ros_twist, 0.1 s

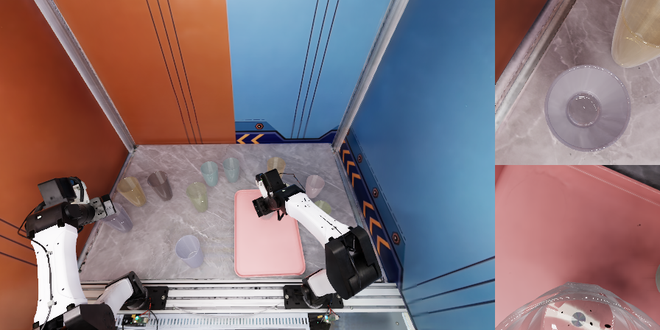R 311 -156 107, 41 19 -89, 43 -90 0, 82. L 219 430 230, 51 28 -82, 48 -88 0, 94. Camera -127 -87 880, 64 1 -77, -1 -100 -1

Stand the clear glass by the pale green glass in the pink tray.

right_twist: {linear: {x: 0.007, y: 0.005, z: -0.004}, angular: {x: 0.00, y: 0.00, z: 0.00}}
right_gripper: {position: 0.066}
left_twist: {linear: {x: 0.000, y: 0.000, z: 0.000}, angular: {x: 0.00, y: 0.00, z: 0.00}}
left_gripper: {position: 0.094}
